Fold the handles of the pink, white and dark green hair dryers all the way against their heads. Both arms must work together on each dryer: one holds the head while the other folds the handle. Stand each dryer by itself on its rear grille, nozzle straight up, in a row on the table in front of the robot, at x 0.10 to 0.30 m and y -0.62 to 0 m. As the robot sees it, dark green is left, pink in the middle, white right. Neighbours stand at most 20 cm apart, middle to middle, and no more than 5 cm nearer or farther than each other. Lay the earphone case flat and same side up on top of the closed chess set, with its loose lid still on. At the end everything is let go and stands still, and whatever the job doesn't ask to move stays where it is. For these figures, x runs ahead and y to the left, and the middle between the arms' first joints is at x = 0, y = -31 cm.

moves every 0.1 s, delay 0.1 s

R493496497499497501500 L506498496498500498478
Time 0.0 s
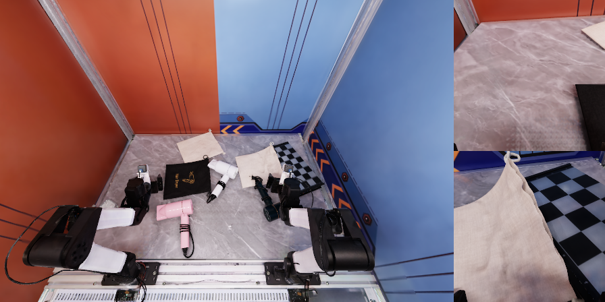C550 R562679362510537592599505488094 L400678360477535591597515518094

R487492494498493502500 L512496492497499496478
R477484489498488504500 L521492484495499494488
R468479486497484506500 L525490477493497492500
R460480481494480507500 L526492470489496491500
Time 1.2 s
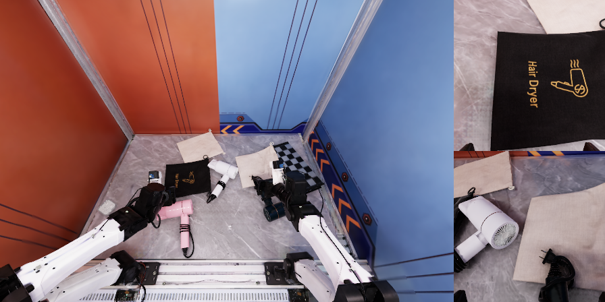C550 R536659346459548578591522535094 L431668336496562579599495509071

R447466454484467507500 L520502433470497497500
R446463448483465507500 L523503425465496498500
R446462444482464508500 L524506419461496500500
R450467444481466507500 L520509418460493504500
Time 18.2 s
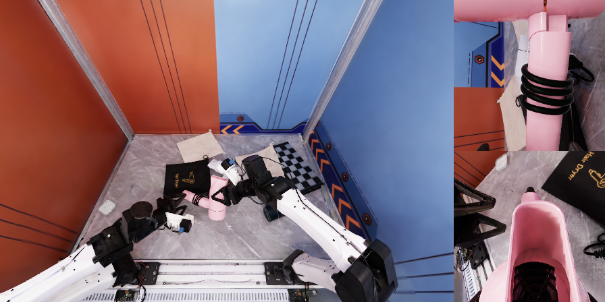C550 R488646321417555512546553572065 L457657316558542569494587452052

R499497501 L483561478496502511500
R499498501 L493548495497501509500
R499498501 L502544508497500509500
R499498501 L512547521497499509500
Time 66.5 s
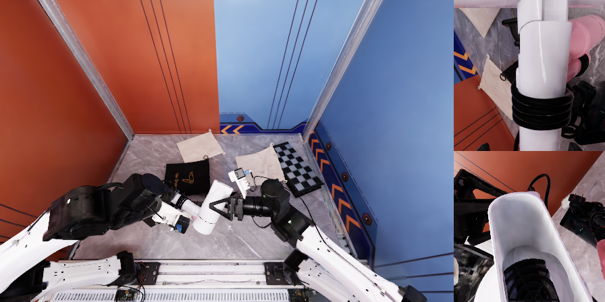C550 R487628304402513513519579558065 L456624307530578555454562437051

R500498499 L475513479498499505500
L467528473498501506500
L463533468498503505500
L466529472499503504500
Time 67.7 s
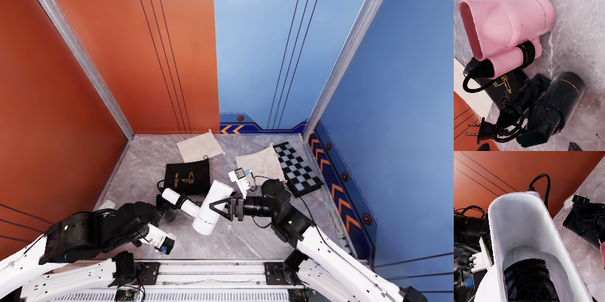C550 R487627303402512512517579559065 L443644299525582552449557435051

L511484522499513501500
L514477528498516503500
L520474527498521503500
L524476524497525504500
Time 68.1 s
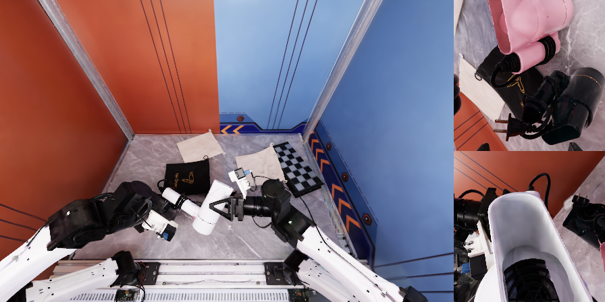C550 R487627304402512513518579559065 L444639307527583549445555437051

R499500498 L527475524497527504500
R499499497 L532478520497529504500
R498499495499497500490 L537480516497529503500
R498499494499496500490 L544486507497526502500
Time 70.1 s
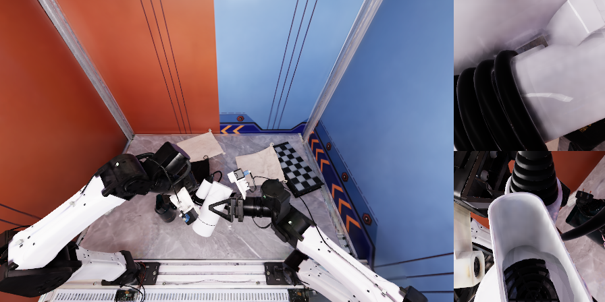C550 R487627302401512510516579559065 L470628317535588532419545463051

R504502503503503498490 L451468499498495498500
R511509504506507494490 L445478500499483496500
R518512506510510492490 L446491497499474493500
R523515507513512490490 L450503496499467490500
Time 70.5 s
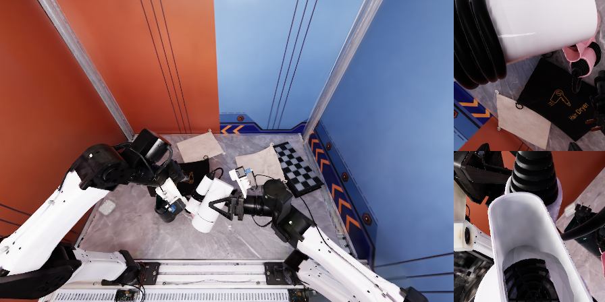C550 R487624304402509516517574564065 L459622319535587533425548455051

R524522508512513487490 L453508501500460487500
R521532508509513484490 L457510508502457486500
R520540508506513483490 L458509512503455485500
R519544508505513482490 L457509514505454485500
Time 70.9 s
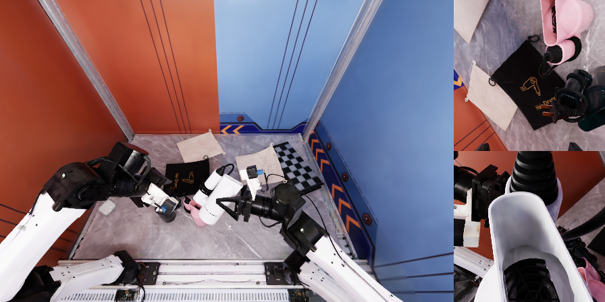C550 R494621307405507531529560575065 L446626317532585542450553431051

R519546508504513481490 L456509514506454484500
R518546508503512481490 L456510513507453484500
R517546507503512481490 L455509513508453484500
R516547506503510481490 L455510513509453483500
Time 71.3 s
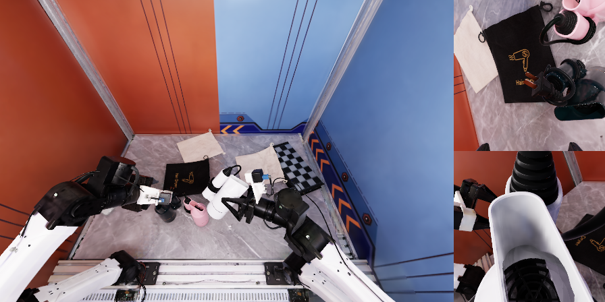C550 R498625310411512545545548576065 L435633319523580555490558419051

R515548504502509481490 L454511512510452483500
R512548503501508481490 L454511511510453483500
R510548502501507481490 L455510511511454483500
R508549502501506480490 L454510511512453482500
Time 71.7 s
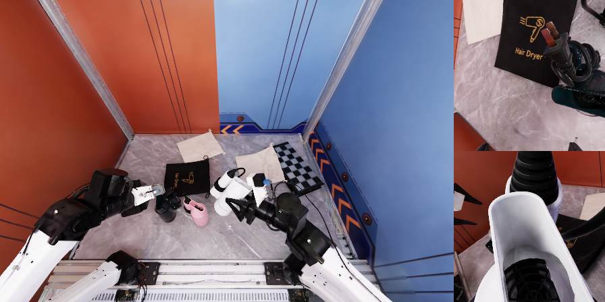C550 R502631313418518555557536574065 L423640320510576565533559426051

R509550502501506480490 L454511510513453482500
R507551502500505480490 L453510509514453483500
R506552501500504480490 L452509508515453483500
R504553500500503481490 L452509507516453484500
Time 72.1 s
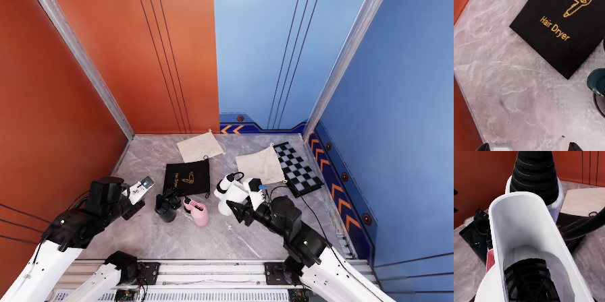C550 R503638314424524561565523572065 L412647321493571570569554451051

R503553500500502481490 L453509506517454484500
R501552499500501482490 L452510505517453485500
R500549499501500483490 L451510504518453485500
R499546498501499485490 L450509502519453486500
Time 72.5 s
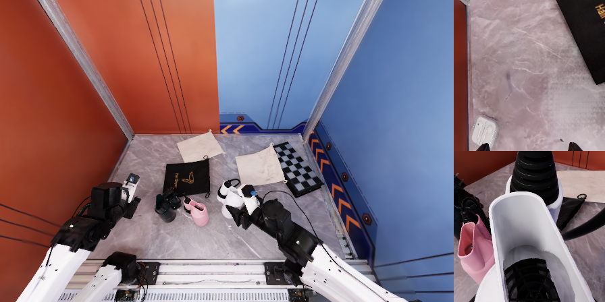C550 R503650315430534563570512571065 L400654322475567569589544490051

R499546498501499486490 L451510501519453487500
R499544497501498489490 L451511500519453488500
R499542497501498491490 L450513499518453489500
R500539496500498493490 L449515497519452490500
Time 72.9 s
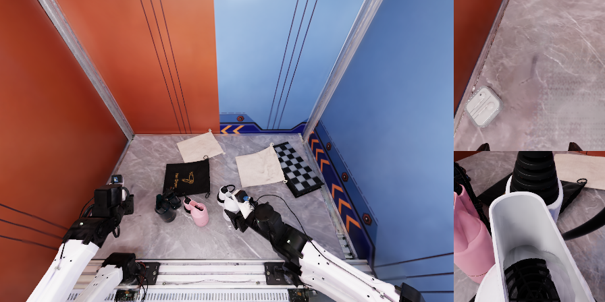C550 R502661315434540563570504571065 L389662322457566562590529532051

R501536496500499495490 L449516495519452491500
R502532495500499496490 L454514494519456493500
R502530495500499497490 L458511493518460495500
R502526495499499497490 L465505493516468498500
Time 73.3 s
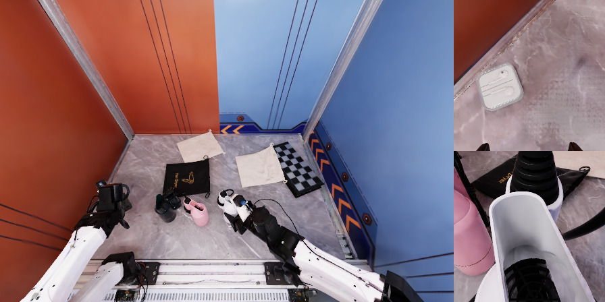C550 R501669316435541563570501571065 L377672321442567546571514569051

R502523495499499497490 L469500493514473500500
R503520494499498497490 L475498493511478502500
R503519493499498496490 L478498491508482502500
R504519492498498496490 L482497490505486503500
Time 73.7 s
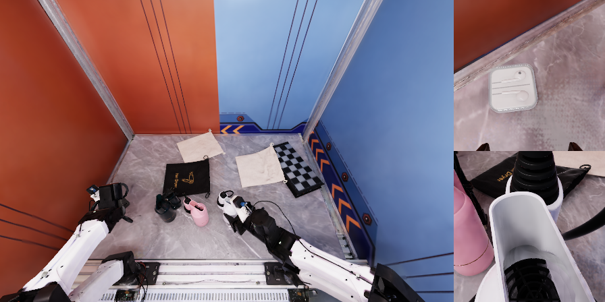C550 R501671316434539564570501571065 L372676321437567540556503583051

R504520492497498495490 L483496490504488504500
R505521492497498495490 L486495491502491505500
R505521492496498494490 L487495490501492505500
R505521491496498494490 L487495490500492505500
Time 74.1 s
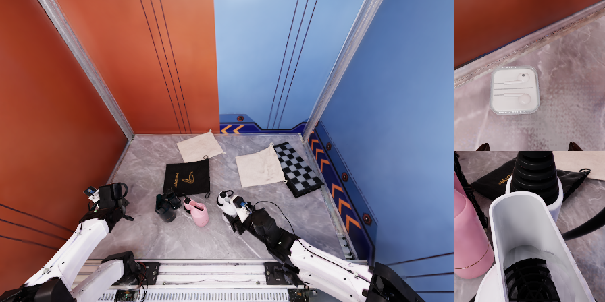C550 R501671316434538564570501571065 L370676321436566539551499586051

R505521491496499494490 L487495490500493505500
R505520492496499495490 L489496491500494505500
R504515494497499496490 L493497493500496504500
R503509497498500497490 L496496497500498502500
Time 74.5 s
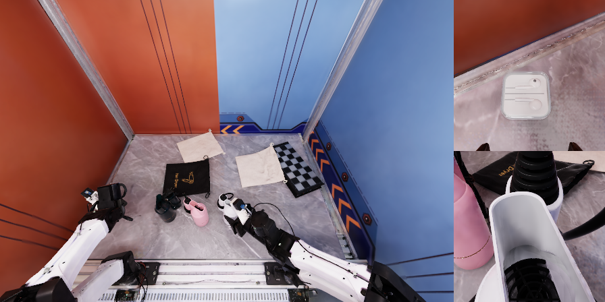C550 R501674315434541563569500572065 L368676319432564535547501588051

R502505498 L498496499
R501503499 L499498500
R501502499 L500498501
L501499501
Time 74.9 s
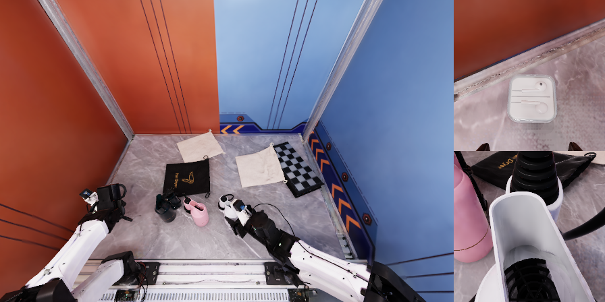C550 R502676314435543562569500572065 L367675318430563534545501589051

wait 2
L501499501
hold
L501499501
L501499502
L501498502
L501498502
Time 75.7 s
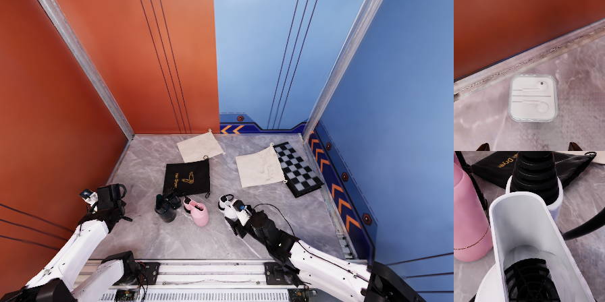C550 R502676314435543562569500572065 L367675318430563534545502589051

hold
hold
hold
R500500500500500500530 L497512504500501500536
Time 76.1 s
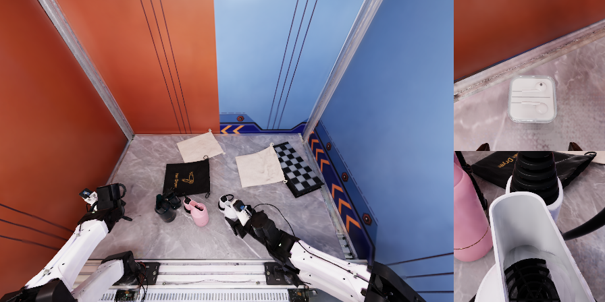C550 R502676314435543562569500572065 L367675318430563534545501589051

R500500500500500500530 L493523507500502499536
R503496498500500500526 L487533510499502499519
R507497494498500497500 L484538510498503498500
R512494488497500496500 L480534515500504499500
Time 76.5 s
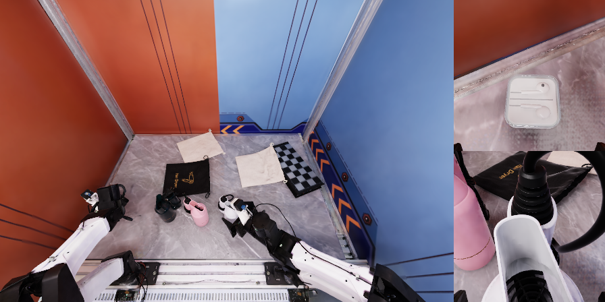C550 R502672315433538564569500572093 L364681319431565532544502590087

R516494484495500494500 L478530519502504500500
R521493480493500492500 L479524519503504501500
R525496478491500490500 L482519518504505502500
R526500477490500488500 L487512514504504502500
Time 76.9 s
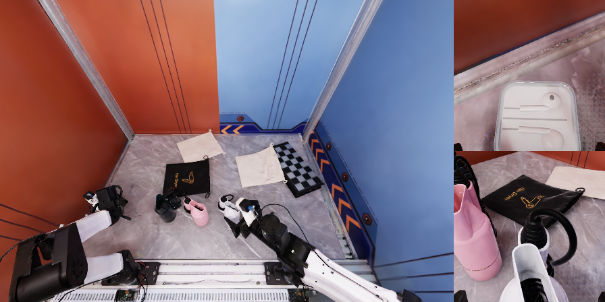C550 R505660311431530566569500572093 L357691323432567531544503590087

R526505477489500487500 L490509511503504502500
R517518485488500487500 L494508507502503502500
R509525492489500488500 L495507505501503501500
R505529496490500489500 L497506503
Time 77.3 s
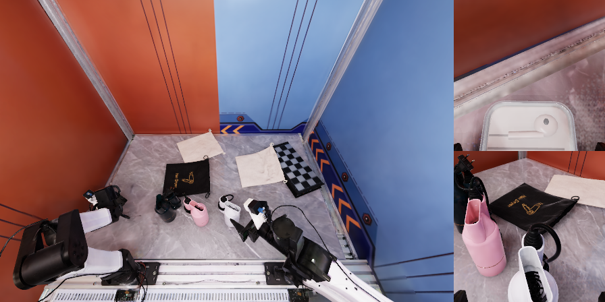C550 R510652307431530565569500573093 L354694326432565534545501589087

R504524497492500491500 L497505501
R504520497493500493500 L499505500
R503518497494500494500 L499505499
R503517497494500494500 L500505499
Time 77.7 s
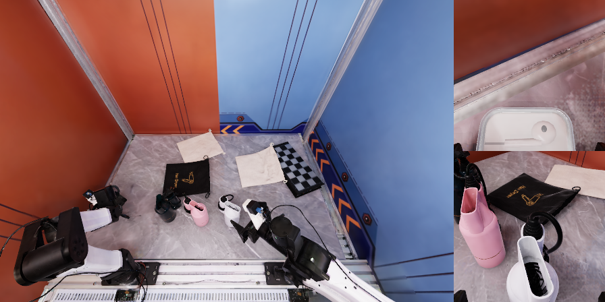C550 R510654307432534565569499573093 L353694327432565535546500589087

R503517497494500494500 L500505498
R503516497494500494500 L501505498
R503511498496500496500 L501504498
R501505499498500498500 L501504497
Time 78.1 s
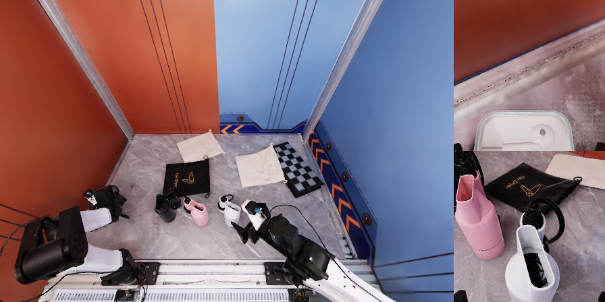C550 R510658306434540563569499573093 L353694327432564536547500588087

R500500499 L501503497
R500499500 L501502498
R500498500
R499498500
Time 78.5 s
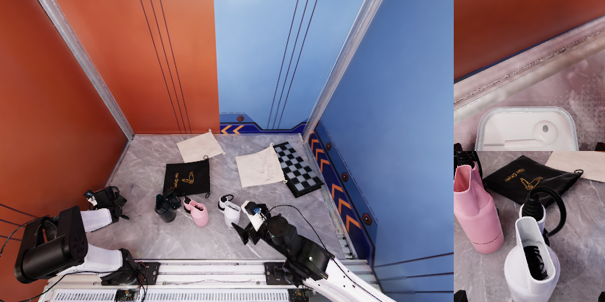C550 R511659306434542563569499573093 L353695327433565536547501588087

R499498500
R499498500
R499498500
R499498500
R499498500
R500498501
R500498501
R500498501
R500498501
R500498501
R500498501
R500498501
R499498500
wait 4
L500500499500500500495
L500500499500500500495
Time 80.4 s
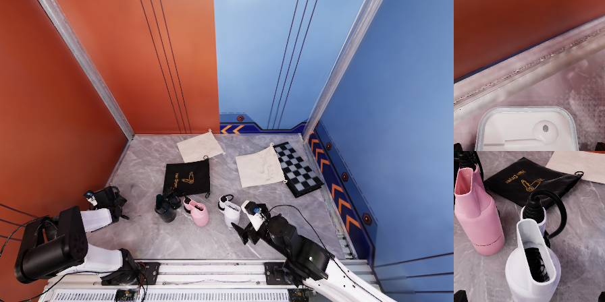C550 R511658306434541563569499573093 L353695327433565536547501588086

L500500500500500500490
L500499501500500500490
L500499501500500500490
L499499500500500501490
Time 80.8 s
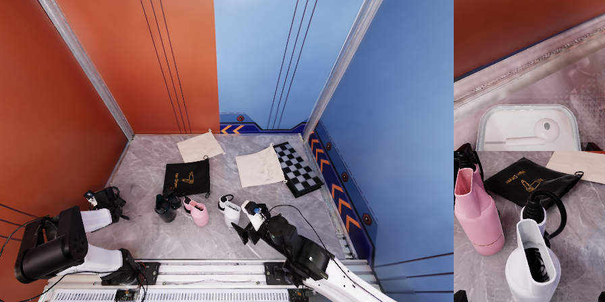C550 R511658306434541563569499573093 L353695326433565535547501588073

L499498501501500501490
L499499501501500501490
L499498501501500501490
L499498501501500501490
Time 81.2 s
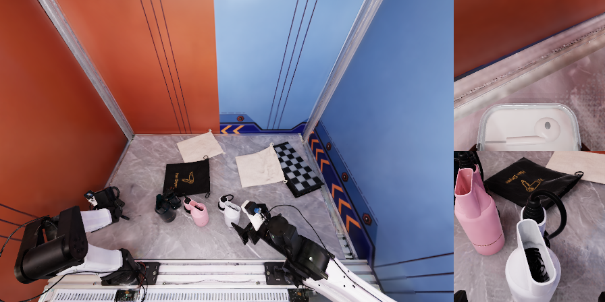C550 R511658306434541563569499573093 L353695326433565535547501588059

L499499501501499500490
L499499501501499500495
L499499501501500500495
L499499501500500500495
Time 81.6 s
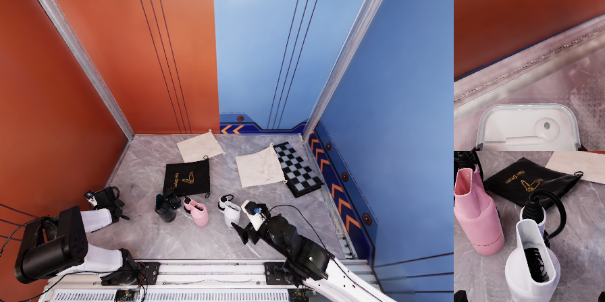C550 R511658306434541563569499573093 L353695326433565535547501588057

L499499501500500500505
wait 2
R501494502498501501500 L500489501
R501488505496502502500 L500479501
R502480509493505502500 L504462505500502500500
R504479512489507501500 L507449510501504501500
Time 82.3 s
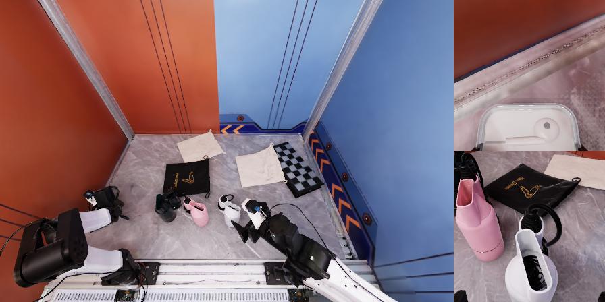C550 R510654307434539564570500571093 L353693326433565535547501588057

R504486510488507500500 L525453527500512499500
R505494508488506499500 L543466539497520498500
R505503504488505498500 L557480547494525497500
R505505504489504497500 L562485549493526496500
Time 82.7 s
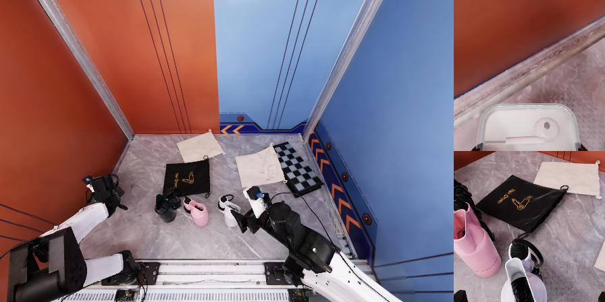C550 R511645312438541567575506566093 L361677338437562547559499581057

R505505504490504497500 L563487549494526497500
R505505505491504497500 L564487549494526497500
R505505505491504497500 L568488546495526498500
R505505505491505497500 L571488546495526498500
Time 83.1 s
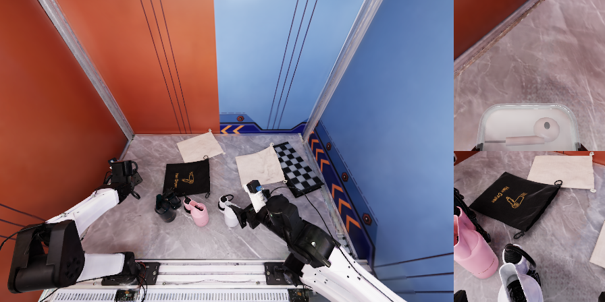C550 R511643314442546567578508562093 L382672355454566559579500561057

R504506505492505497500 L573489543496525499500
R505506505492505497500 L573491540496524499500
R506507506492505497500 L575494536497523500500
R507506507493506497500 L577495534497522500500
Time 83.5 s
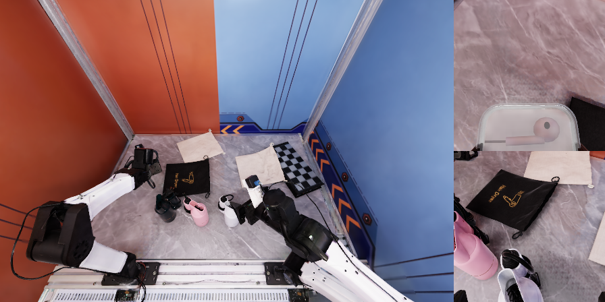C550 R511641316444550566580510559093 L405669370471568568592500539057

R507506507493506497500 L580498530498522500500
R507507507493506496500 L582500528498521500500
R507507508493507496500 L581503523499520501500
R507507509493507496500 L581505521499519501500
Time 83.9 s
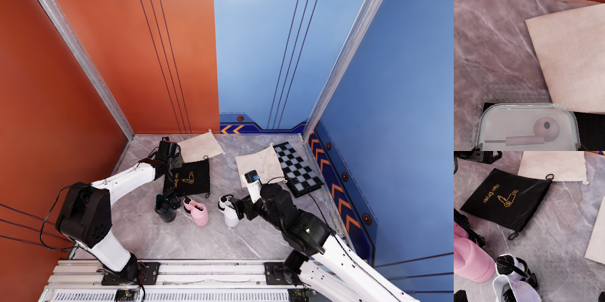C550 R510640319448553567582511556093 L431670381486568572598501518057

R508508509493507496500 L581507515500519500500
R508508510493507495500 L582509512501518500500
R508509510493507495500 L582511507501518500500
R508509510493507495500 L583512506502517499500
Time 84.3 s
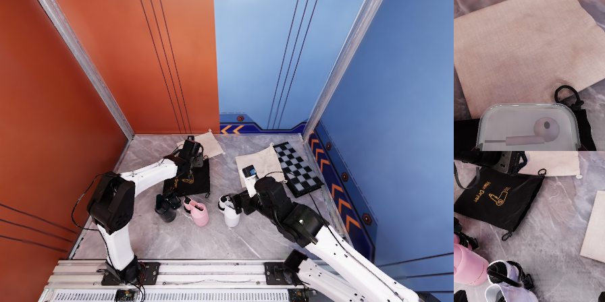C550 R510641323453558566585511551093 L458674386499569573600502499057

R508509511493507495500 L583515502503516499500
R508511512492507495500 L583518499504516498500
R507514515491508494500 L570523496504513498500
R507516518490509494500 L556526496504511498500
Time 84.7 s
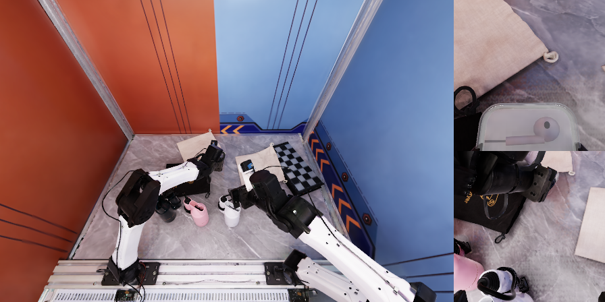C550 R510641327458562566588510547093 L484682385512568573598502482057

R506518518490508494500 L532525500504506498500
R507519517491508494500 L516522505504503497500
R508517512492506495500 L507514508504501497500
R508515508493505496500 L504511506503501498500
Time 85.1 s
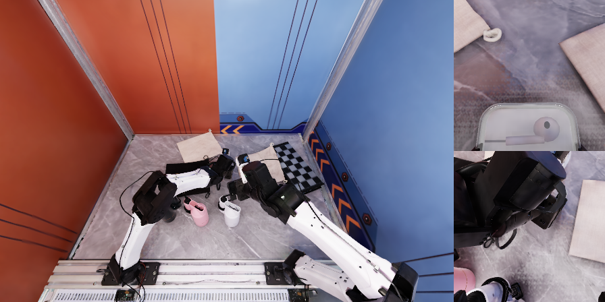C550 R509644333465568564591509541093 L495692383517567572597502475057

R508512505494505497500 L501510504
R507511502495504497500 L500510502
R508510500495503497500 L499509501
R508509499496503497500 L499507501
